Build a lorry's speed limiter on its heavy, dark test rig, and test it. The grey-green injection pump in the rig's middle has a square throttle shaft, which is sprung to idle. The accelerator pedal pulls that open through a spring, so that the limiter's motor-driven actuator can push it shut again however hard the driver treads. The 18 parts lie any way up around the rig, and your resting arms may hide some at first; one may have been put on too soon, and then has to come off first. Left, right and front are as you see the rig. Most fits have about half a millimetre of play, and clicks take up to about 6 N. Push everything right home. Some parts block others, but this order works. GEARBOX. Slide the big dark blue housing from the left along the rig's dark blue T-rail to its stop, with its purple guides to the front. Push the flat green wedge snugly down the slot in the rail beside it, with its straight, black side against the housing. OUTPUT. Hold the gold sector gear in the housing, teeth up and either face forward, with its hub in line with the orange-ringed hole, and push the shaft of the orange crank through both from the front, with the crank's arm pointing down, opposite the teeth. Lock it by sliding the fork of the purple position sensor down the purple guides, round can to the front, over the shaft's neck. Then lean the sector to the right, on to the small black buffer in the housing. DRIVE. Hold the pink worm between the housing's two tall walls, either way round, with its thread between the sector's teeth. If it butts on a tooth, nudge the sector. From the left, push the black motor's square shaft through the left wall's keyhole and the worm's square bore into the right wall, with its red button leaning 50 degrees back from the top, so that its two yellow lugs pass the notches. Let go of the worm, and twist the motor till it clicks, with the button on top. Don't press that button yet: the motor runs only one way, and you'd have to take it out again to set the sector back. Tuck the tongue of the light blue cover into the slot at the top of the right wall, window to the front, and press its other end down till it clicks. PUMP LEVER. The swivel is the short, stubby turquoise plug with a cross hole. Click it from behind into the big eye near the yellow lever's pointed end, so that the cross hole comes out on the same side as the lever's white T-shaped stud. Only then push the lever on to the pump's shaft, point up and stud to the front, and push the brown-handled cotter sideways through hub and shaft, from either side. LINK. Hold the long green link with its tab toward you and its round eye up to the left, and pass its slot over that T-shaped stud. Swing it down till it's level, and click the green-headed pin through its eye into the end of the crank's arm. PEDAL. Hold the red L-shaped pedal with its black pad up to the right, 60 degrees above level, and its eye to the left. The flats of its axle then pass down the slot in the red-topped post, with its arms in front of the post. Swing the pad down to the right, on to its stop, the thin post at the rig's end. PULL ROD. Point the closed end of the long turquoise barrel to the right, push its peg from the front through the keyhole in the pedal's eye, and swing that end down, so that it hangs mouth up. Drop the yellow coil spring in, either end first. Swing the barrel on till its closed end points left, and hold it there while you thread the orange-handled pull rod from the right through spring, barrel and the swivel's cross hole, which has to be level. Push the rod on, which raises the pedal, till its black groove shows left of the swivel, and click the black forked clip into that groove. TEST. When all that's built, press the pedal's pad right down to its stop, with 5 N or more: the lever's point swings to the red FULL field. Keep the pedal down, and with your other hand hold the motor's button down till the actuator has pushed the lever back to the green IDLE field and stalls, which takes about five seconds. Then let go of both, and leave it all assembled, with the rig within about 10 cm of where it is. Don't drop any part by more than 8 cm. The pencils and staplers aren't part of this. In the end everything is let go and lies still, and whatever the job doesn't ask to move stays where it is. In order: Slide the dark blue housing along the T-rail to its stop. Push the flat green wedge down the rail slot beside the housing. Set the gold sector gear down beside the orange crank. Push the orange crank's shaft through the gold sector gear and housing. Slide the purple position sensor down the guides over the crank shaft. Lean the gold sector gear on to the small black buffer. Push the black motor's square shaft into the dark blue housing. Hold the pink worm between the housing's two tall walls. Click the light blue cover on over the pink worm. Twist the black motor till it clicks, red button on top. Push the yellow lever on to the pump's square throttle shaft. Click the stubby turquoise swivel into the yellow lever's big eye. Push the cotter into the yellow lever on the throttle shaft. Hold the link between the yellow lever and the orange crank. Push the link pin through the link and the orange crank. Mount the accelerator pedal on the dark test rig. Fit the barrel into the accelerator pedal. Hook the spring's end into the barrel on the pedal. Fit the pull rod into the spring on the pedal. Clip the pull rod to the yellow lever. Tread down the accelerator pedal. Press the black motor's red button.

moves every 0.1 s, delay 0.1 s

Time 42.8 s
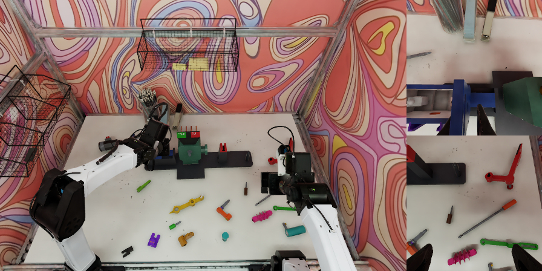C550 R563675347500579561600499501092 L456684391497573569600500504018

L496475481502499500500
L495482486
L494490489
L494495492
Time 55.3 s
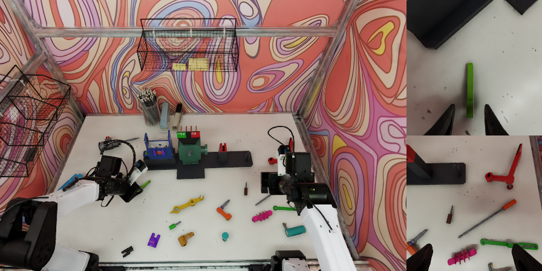C550 R563675347500579561600499501092 L435712358533585540576502435035

L501511500497498500489
L501508500497498500494
L500506501
L500506500
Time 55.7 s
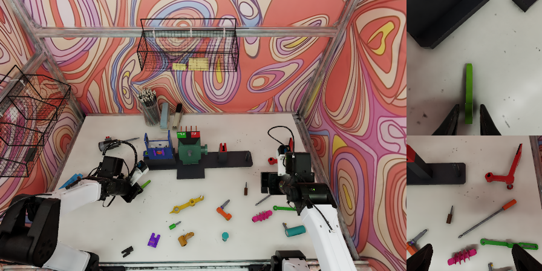C550 R563675347500579561600499501092 L435714358532586540576502435024

L500505500
L500505500
L500505500
L500504500
hold
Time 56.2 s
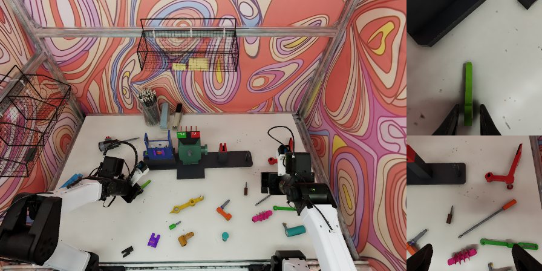C550 R563675347500579561600499501092 L435716358532587539576501435024

hold
hold
hold
L500499501500500500475
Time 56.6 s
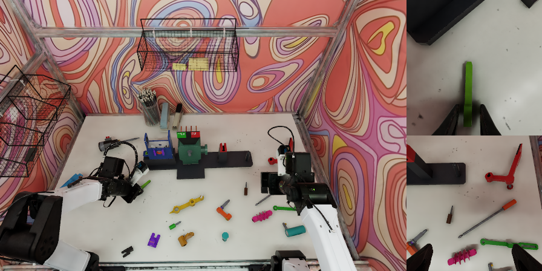C550 R563675347500579561600499501092 L435716358532587538577500436024

L500499501500500500475
L500499501500500500492
L500499501500500500493
L500499501500500500493
hold
L500500498499500500493
L499502495498500500493
L498493493496499500493
L497485490494498500493
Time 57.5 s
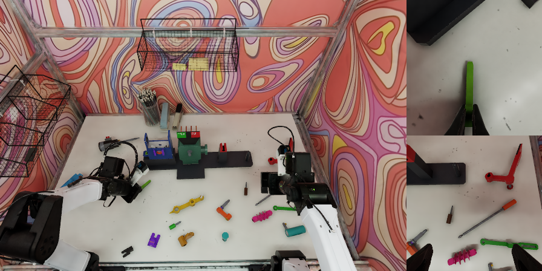C550 R563675347500579561600499501092 L435716358532587538577500436008

L490471499494489499493
L484460509496480498493
L473457524497466495493
L463460533497455493493
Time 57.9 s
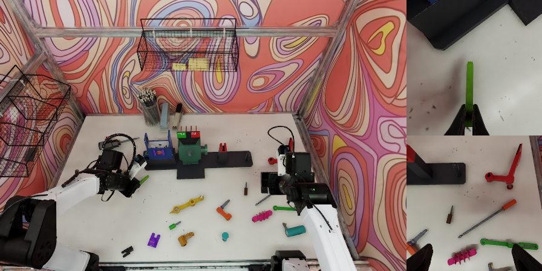C550 R563675347500579561600499501092 L434707361529588539583497444008

L453465537496446490493
L449469538496442488493
L447473534497441486493
L446474530498442484493
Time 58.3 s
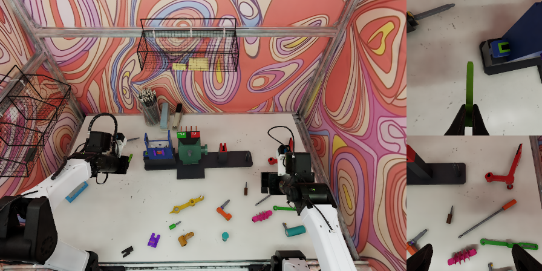C550 R563675347500579561600499501092 L422694375515585551599488491008

L455476524496447480493
L464479520495451477493
L491490511487462470493
L513500503481472463493
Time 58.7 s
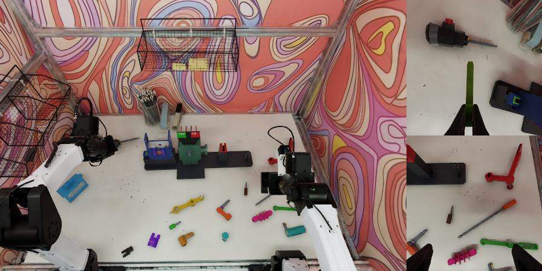C550 R563675347500579561600499501092 L409684386504584555587470540008

L534506496474480457493
L547509489469485452493
L551505486466485451493
L551500484463484451493
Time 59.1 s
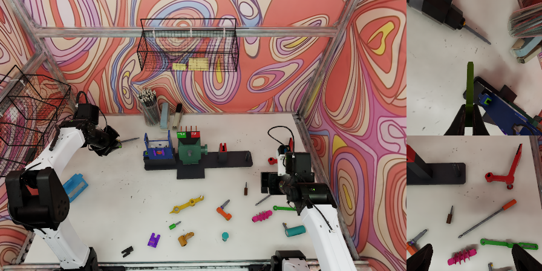C550 R563675347500579561600499501092 L417684390527587540560452564008

L545493485462484454493
L541489487462484457493
L533488489465485463493
L527488490468487469493
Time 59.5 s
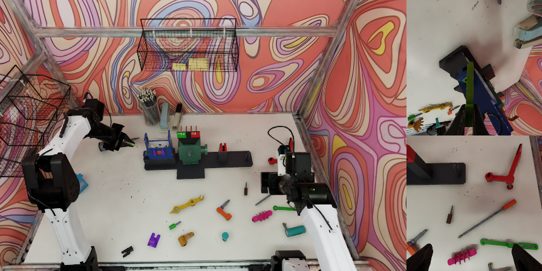C550 R563675347500579561600499501092 L430684391558579521530456585008

L519489491473489475493
L515489492477491479493
L512490491479492481493
L511489492479492482493
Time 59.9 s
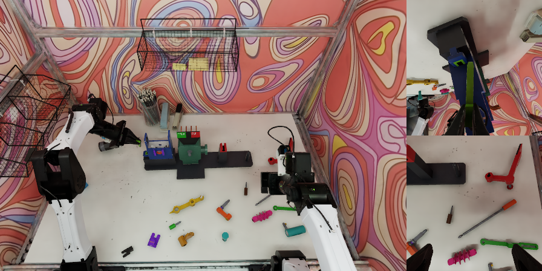C550 R563675347500579561600499501092 L436681392572568512513470595008

L510489492479492482492
L510489493479492482492
L509490494480493483493
L507491496481493484493
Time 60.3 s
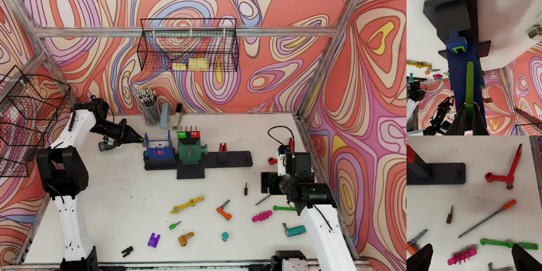C550 R563675347500579561600499501092 L439679393580560508504482598008

L505496498484494486492
L503501498487495489493
L501507497490497492492
L499511497493498494492
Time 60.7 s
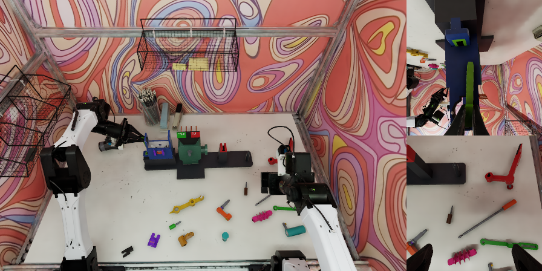C550 R563675347500579561600499501092 L441679394584554506499491600008

L500513495493498494492
L500514493492498494493
L500510493492499495493
L500504494494499495492
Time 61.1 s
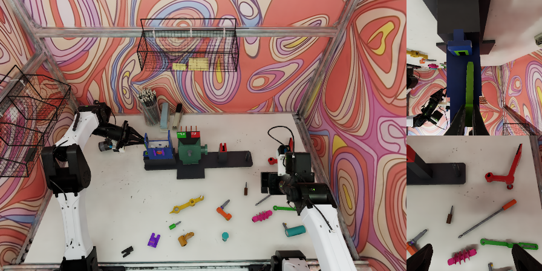C550 R563675347500579561600499501092 L441683394585553505497494600008

L500502494494499495492
L500501494495499495492
L500501494495499495492
L500501494495499495492
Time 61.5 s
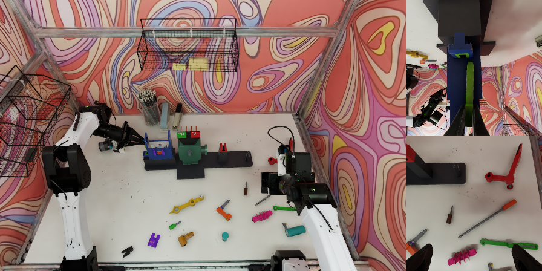C550 R563675347500579561600499501092 L441683394585553505497495600008

L500500495495499496492
L500500495496499497492
L500501496497499498492
L500501497
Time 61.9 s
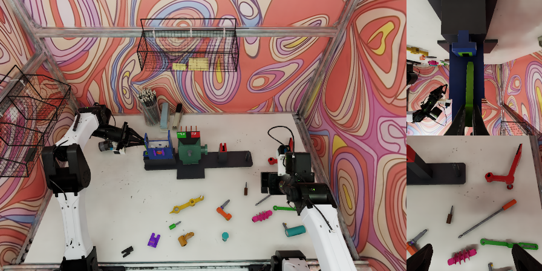C550 R563675347500579561600499501092 L441683393587550504496497600008

hold
L500497500
L500497500
L500497500
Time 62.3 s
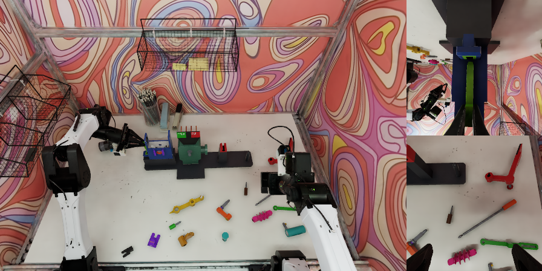C550 R563675347500579561600499501092 L441684392587549504496499600008

L500498500
L500498500
L500498500
L500498500
L500498500
L500498500
L500497501
L500497501
L500497501
L500497501
L500497501
L499498501
L499499502
L499501501
L499502501
L499503501
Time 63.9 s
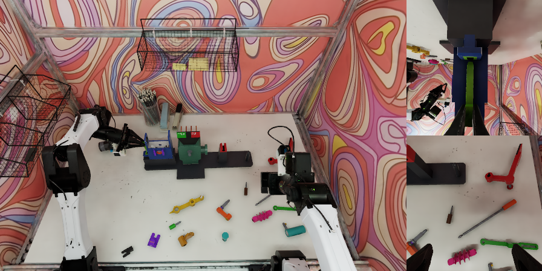C550 R563675347500579561600499501092 L441684392587549504496500600008

L499505500
L500506499
L500507499
L500508500501500501493
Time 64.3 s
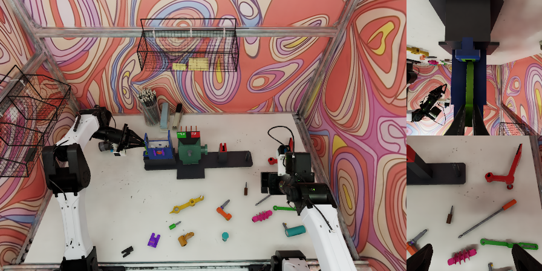C550 R563675347500579561600499501092 L441685392587549504496499600008

L500509500
L501511500
L502514501
L502516501
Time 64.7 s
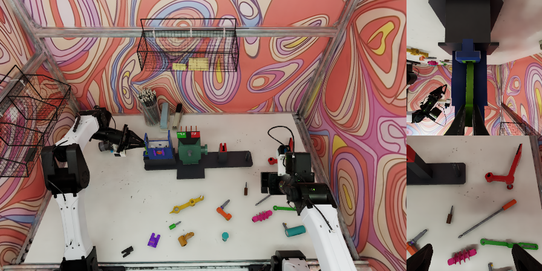C550 R563675347500579561600499501092 L441685392587549505495498600008

L502518501
L501521502
L500500500500500500493
hold
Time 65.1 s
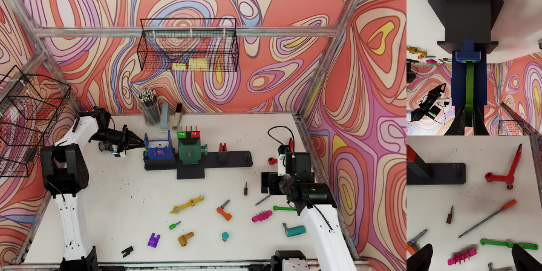C550 R563675347500579561600499501092 L441685392588547506494498600008

hold
hold
hold
L501500500
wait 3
L500502499
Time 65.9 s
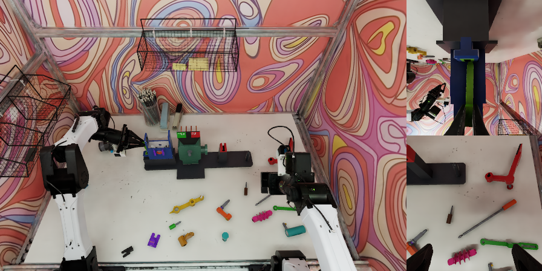C550 R563675347500579561600499501092 L441685393588547507494497600008

L500502499
L500502500
L500502500
L500502500
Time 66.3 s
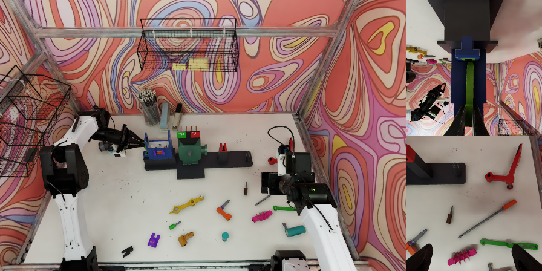C550 R563675347500579561600499501092 L441685392588548506494497600008

L500503500
L500503500
L501502500
L500502500
L500502500
L500502500
L500502500
L500502500
L500502500
L500502500
L500502500
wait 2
L500502500
L500502500
L500502500
hold
L500502498499500500493
L499503496498501501493
L500502497
L501501498498501501493
hold
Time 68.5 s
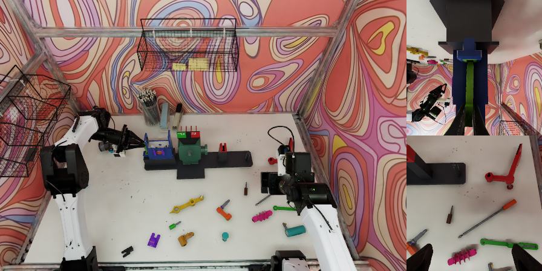C550 R563675347500579561600499501092 L441685392587548506495498600008

hold
hold
hold
hold
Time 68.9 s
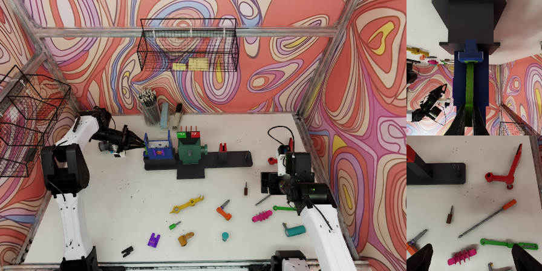C550 R563675347500579561600499501092 L441686392587549505495499600008

hold
hold
hold
hold
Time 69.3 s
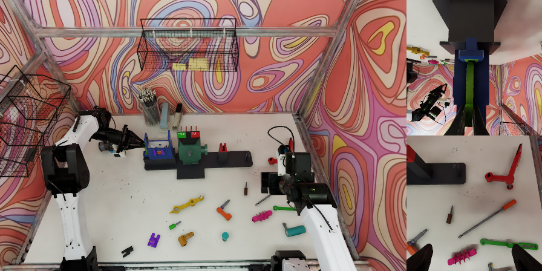C550 R563675347500579561600499501092 L441685392587549504495499600008

hold
L500501501
L500502501
L500504501
L500504501
L500505501
L500507501
L500509502
L501511502501500501493
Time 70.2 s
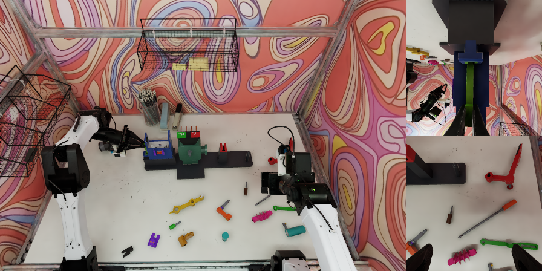C550 R563675347500579561600499501092 L441686392587549504495499600008

L501513501
L500514501
L500512501
L500512501
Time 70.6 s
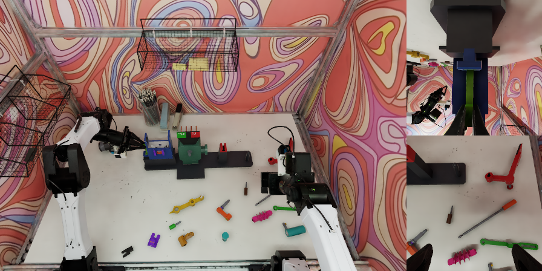C550 R563675347500579561600499501092 L441688392587550504496499600008

L501513501
L500513501
L501514501
L501514501
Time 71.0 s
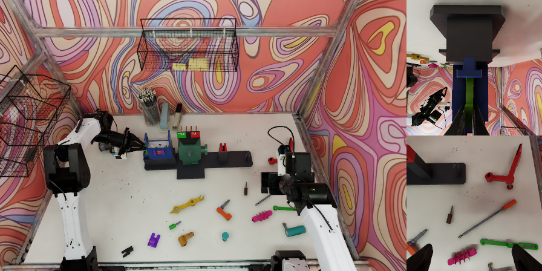C550 R563675347500579561600499501092 L441690392587550504496499600008

L501512501
L501511500499500500493
L501511500
L501509499
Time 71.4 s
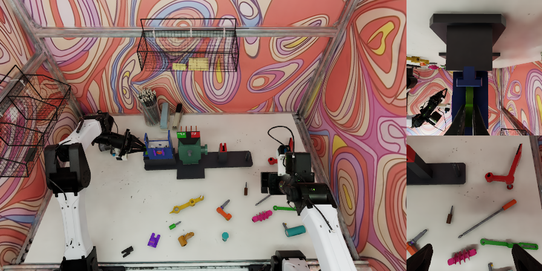C550 R563675347500579561600499501092 L441692392587550504496499600008

L501506499
L501505499
L501505499
L501504499
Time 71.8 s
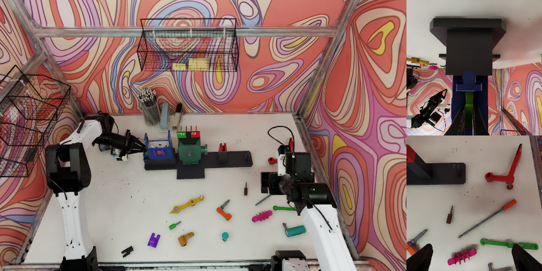C550 R563675347500579561600499501092 L441694392586550504496499600008

L501503499
L501503499
L500500500
hold
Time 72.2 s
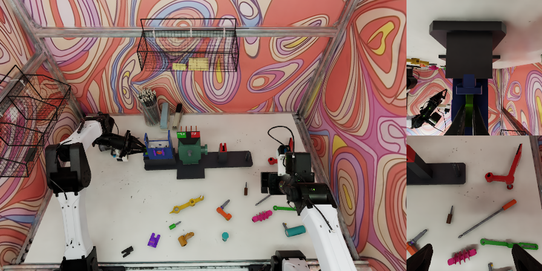C550 R563675347500579561600499501092 L441694392587550504496499600008

hold
hold
L498507498499500503493
L496514497498501505493
L495522495496501507493
L493530494493501509493
L493534493492501509493
L492538491491501510493
L493537492491501509493
L494535492492501508493
L496528493493501506493
L497521494495501504493
L499514496496501503493
L500507497498500501493
L501503498
L501499499500500501493
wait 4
L499499500500500500514
L498500501501500500507
L498500499500500500505
L496498499
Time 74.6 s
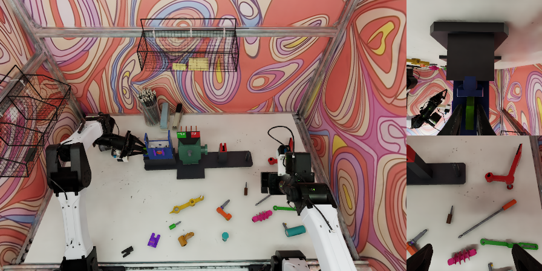C550 R563675347500579561600499501092 L441695392587550504496500600017

L490494497499500499500
L485490496498500499500
L479485496
L475483495497499498500
